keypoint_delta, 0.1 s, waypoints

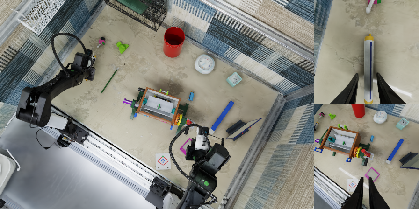R 160 949 22, -7 79 60, 99 11 -3, 14. L -369 1165 408, -1 90 45, 96 14 -26, 39. Camera 1189, 0 98 18, 100 0 0

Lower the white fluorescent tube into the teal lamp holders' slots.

R500500500505501500496500500 L500505498506501497498500501
